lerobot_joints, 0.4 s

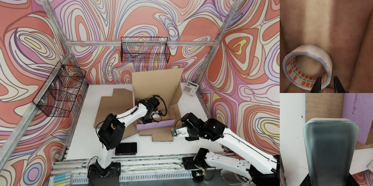R joints 44 53 55 -74 14 -52, 155 -212 178, 37 3 -93, 93 7 37, 48. L joints -47 112 91 -60 -6 36, 290 18 96, 18 -4 -98, -98 -14 -17, 19. Camera -104 102 887, 64 -6 -77, -7 -100 1
{"right_j1.pos": 44.3, "right_j2.pos": 53.2, "right_j3.pos": 54.6, "right_j4.pos": -74.1, "right_j5.pos": 14.1, "right_j6.pos": -52.3, "right_grip.pos": 53, "left_j1.pos": -47.0, "left_j2.pos": 112.5, "left_j3.pos": 90.7, "left_j4.pos": -59.5, "left_j5.pos": -6.1, "left_j6.pos": 36.1, "left_grip.pos": 20}

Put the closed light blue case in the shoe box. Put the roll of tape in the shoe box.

{"right_j1.pos": 44.3, "right_j2.pos": 53.2, "right_j3.pos": 54.6, "right_j4.pos": -74.1, "right_j5.pos": 14.1, "right_j6.pos": -52.3, "right_grip.pos": 6, "left_j1.pos": -47.6, "left_j2.pos": 109.7, "left_j3.pos": 100.3, "left_j4.pos": -77.8, "left_j5.pos": -6.3, "left_j6.pos": 33.5, "left_grip.pos": 24}
